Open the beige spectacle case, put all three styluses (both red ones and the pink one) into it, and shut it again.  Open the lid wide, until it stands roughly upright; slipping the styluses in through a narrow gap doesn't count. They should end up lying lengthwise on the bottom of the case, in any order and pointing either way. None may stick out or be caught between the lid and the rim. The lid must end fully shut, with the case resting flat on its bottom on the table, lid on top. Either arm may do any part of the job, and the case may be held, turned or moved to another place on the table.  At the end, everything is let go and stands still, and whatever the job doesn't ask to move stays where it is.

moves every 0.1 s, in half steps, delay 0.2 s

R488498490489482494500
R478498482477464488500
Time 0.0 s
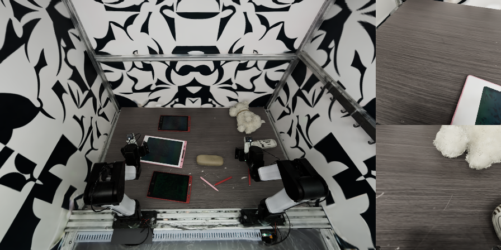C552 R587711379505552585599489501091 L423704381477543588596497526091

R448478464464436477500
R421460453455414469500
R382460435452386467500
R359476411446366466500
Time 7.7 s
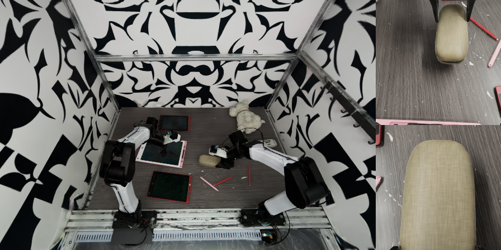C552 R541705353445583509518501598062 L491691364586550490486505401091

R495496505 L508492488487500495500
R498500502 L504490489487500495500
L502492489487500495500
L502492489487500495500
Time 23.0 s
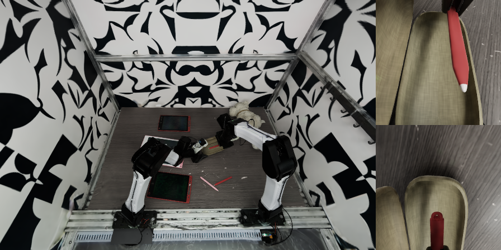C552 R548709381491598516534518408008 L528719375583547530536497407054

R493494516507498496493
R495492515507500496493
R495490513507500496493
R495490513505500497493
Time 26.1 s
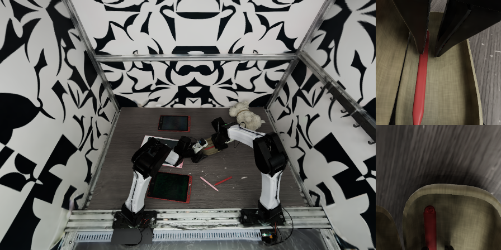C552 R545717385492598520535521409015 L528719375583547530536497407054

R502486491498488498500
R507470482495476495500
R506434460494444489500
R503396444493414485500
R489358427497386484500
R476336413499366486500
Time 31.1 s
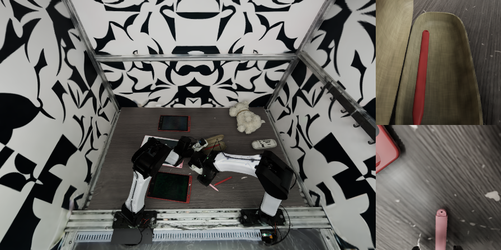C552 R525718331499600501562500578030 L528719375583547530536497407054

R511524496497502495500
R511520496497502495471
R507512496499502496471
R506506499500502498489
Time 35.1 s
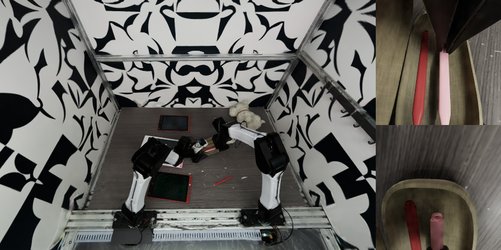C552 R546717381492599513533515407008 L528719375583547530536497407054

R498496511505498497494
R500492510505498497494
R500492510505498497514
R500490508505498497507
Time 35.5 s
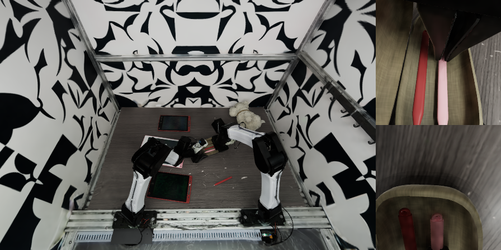C552 R546718381492599513534515407008 L528719375583547530536497407054

R502492508505498497500
R501492506505498495500
R501492506503498495500
R501492506
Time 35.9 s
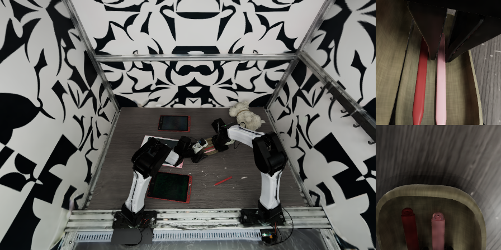C552 R546718382492599514534516407015 L528719375583547530536497407054

R501492506
R499492506
R499492506
R497492507
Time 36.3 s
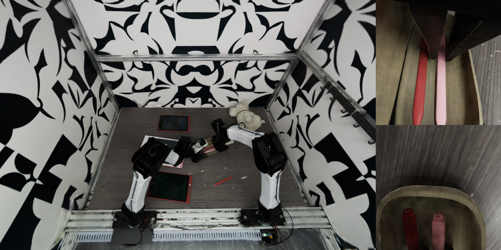C552 R546718382494599515534516407015 L528719375583547530536497407054

R499494504
hold
hold
hold
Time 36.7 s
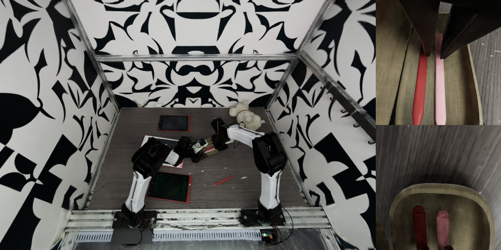C552 R546717383494598516534517408015 L528719375583547530536497407054

hold
hold
hold
R503484493498500500500
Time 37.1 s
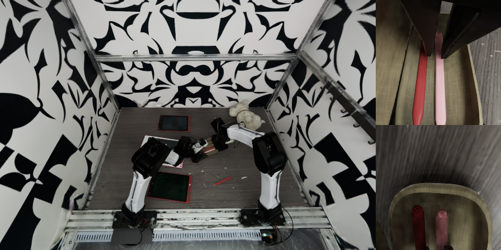C552 R546717383494599516535517408015 L528719375583547530536497407054

R505470487496498499500
R509444457491498498500
R512422430491500498500
R514420393491500498500
R514432364491500498500
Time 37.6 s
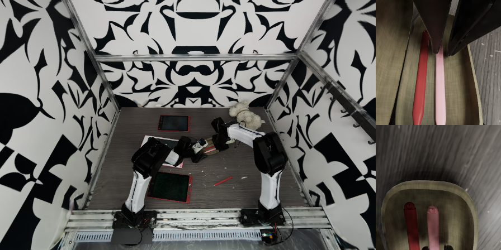C552 R547711378496599512536513408015 L528719375583547530536497407054

R521466334485500495507
R523490328480502494507
R523500338480504494509
R522500352483506495505
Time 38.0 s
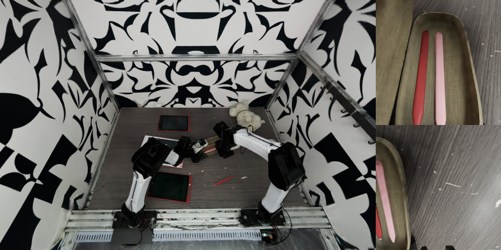C552 R549705354498600506540506408022 L528719375583547530536497407054

R519498375487502499507
R519500388491498498505
R513500426494498499500
R509502455
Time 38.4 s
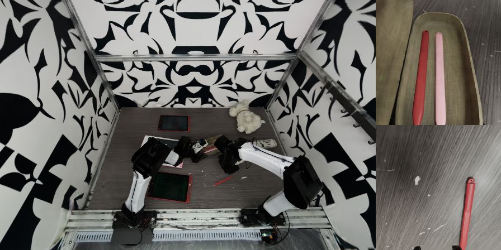C552 R551705337500600501542501409030 L528719375583547530536497407054

R508502480494506501500
R507504482496506501500
R507504482496504501500
R507504482496504501500
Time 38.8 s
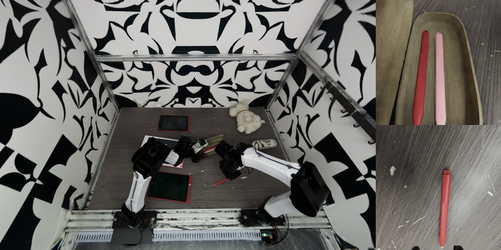C552 R552705333501600501543500410030 L528719375583547530536497407054

R505502487
R502498491
R501498496
hold
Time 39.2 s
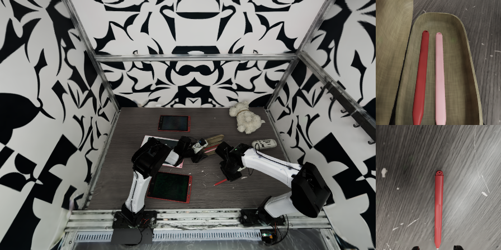C552 R552705332500600500542500409030 L528719375583547530536497407054

hold
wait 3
R502516508500498502500
R503530516503498504500
R502556520505498503500
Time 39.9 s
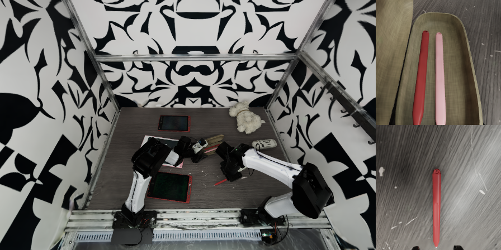C552 R553705331500600499541499409030 L528719375583547530536497407054

R497572527507500505500
R495574524505498503500
R492566522505498503500
R490542520505498503500
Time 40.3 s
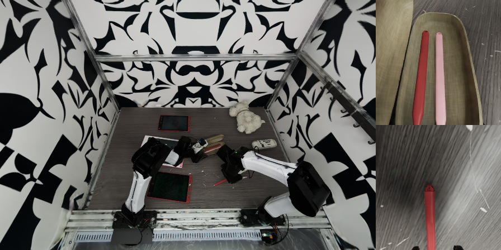C552 R555715331501600497540497408030 L528719375583547530536497407054

R493528516
R495516513
R496512511
R496510511
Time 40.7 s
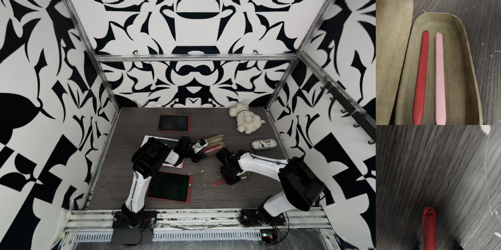C552 R555720331500600498540498408030 L528719375583547530536497407054

R496508509
R498508509
R497508507
R499506506500498500471
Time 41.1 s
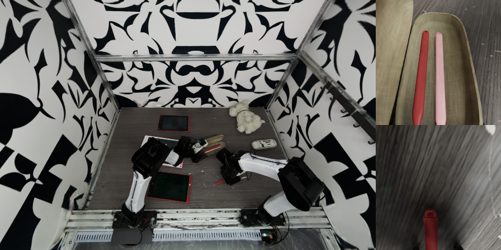C552 R555720332500600499540499408030 L528719375583547530536497407054

R499504504500498500471
R500504502500500498489
R499504504500500498493
R499504504500500498493
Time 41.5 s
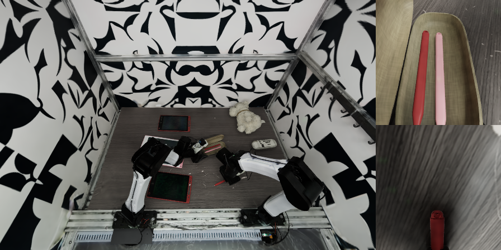C552 R555720332499600499541499409008 L528719375583547530536497407054

R500504502500500498493
R500504502
R500504502
R500504502
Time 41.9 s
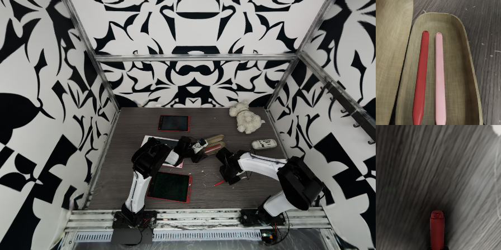C552 R555720332500600498541498409008 L528719375583547530536497407054

R499504504
R500504502
R499504504
R499504504
R500504502
R499504504
R504488499
R507472496499500496493
R502448528500498498493
R498424560502496500493
R488418609507496503493
R487430623506496501493
R492448628502498498493
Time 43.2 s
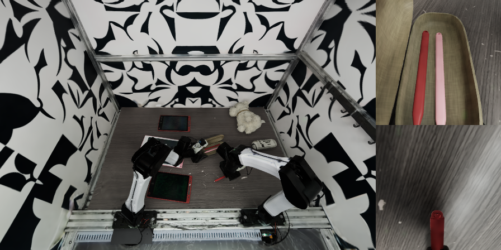C552 R553712342498600501540502408008 L528719375583547530536497407054

R492456628502500498493
R489462633502502498493
R485470634504504499493
R482492600504504499493
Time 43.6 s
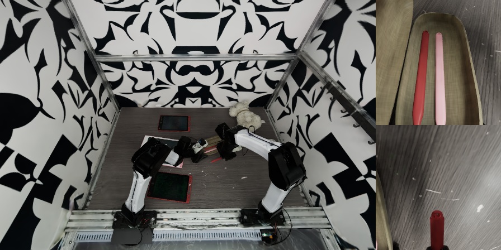C552 R550706370497600505538506407008 L528719375583547530536497407054

R481514563504506499493
R488526521
R490528510
R489524508506502501493
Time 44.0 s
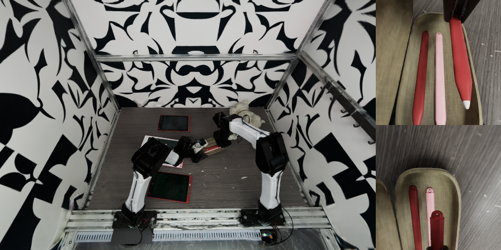C552 R548709380497600504536505407008 L528719375583547530536497407054

R490528502506502501493
R493530495
R491526496
R491518498
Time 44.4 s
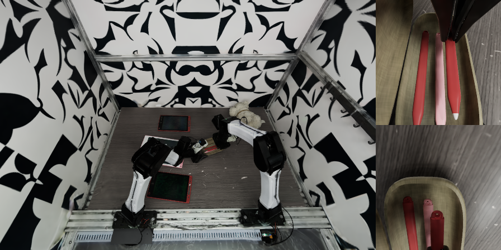C552 R548715379496600505535506407008 L528719375583547530536497407054

R492510500504502499493
R492504502
R494500501
R496500499502500498514
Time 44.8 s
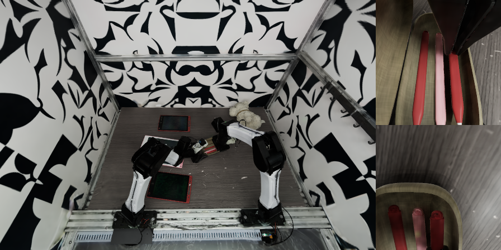C552 R547717379496600506535507407008 L528719375583547530536497407054

R497500496500500498507
R495500497
R495500497
R497498496
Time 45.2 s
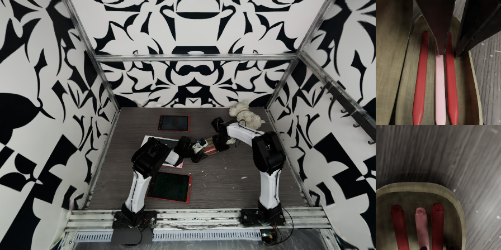C552 R547717379496600506536507407015 L528719375583547530536497407054

R498498498
hold
hold
hold
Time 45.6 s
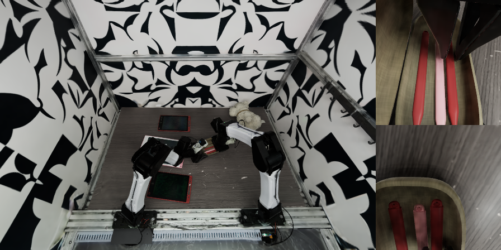C552 R547717379496600506536507407015 L528719375583547530536497407054

hold
R504478497
R505460495498500498500
R504420497502500500500
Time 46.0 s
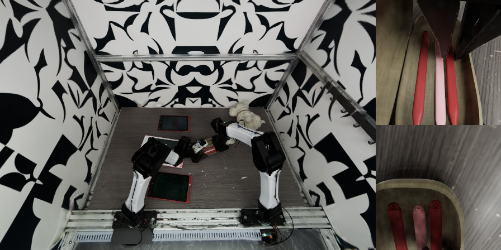C552 R547717378497600505535506407015 L528719375583547530536497407054

R504386501509500502500
R497362517515500505505
R490348533520500506505
R479374564518500507507
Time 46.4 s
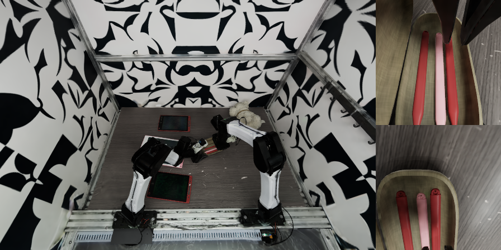C552 R547707379498600506535507407016 L528719375583547530536497407054

R472408581513498505505
R469476594507498503500
R469538596500500500500
R483568555498500500500
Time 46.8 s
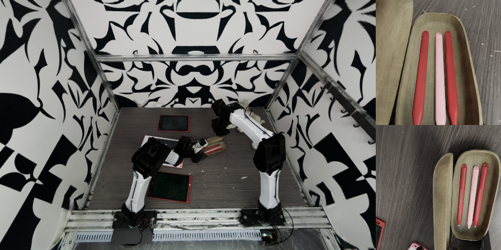C552 R539689396492598520534521408023 L528719375583547530536497407054

R497564523504500501500
R514532481507500503500
R518500468511500506500
R519462463516500507500
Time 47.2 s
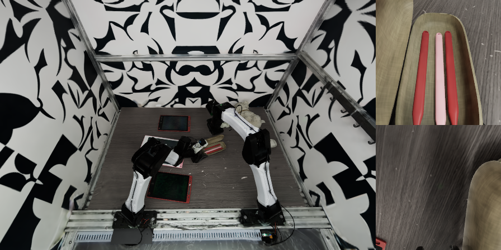C552 R539705397495599513535513407023 L528719375583547530536497407054

R518452461516500509500
R518466461514500507500
R520484459509500506500
R515496464509500504500
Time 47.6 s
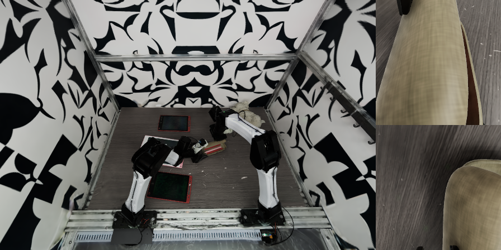C552 R544703387494599515535516408023 L528719375583547530535497406054

R512500471509500504500
R511506473500500502500
R512518469489498496500
R511524473483498495500
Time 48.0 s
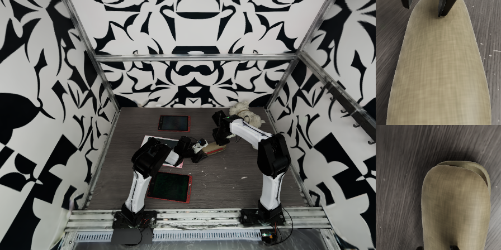C552 R545704384493598519534520408023 L528719375583547530535497407054

R509528476478498492500
R509536476474498491500
R505534485474498493500
R501518496485500497500
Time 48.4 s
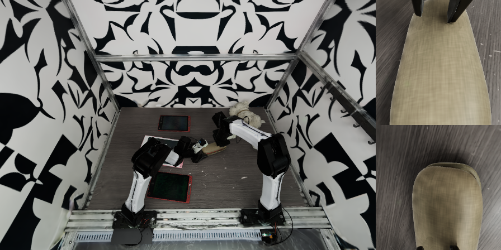C552 R546708382497599510535510407023 L528719375583547530536497407054

R498512500490500500500
R498512500494500501500
R498510500
R498510500
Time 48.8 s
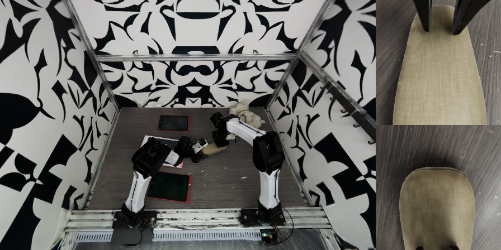C552 R546709382499600506535506406023 L528719375583547530536497407054

R498510500
R498510500
R498510500
R498510500
R498510498
R496510499
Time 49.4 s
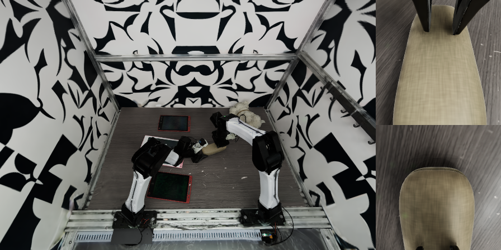C552 R546709382499600506535506406023 L528719375583547530536497407054

R496510499
R498510498
R498510498
R499510496
R499510496 L500498498500502502522
R500512498 L500496498500502502522
R500514498 L498496500500500502520
R500512500 L496496503
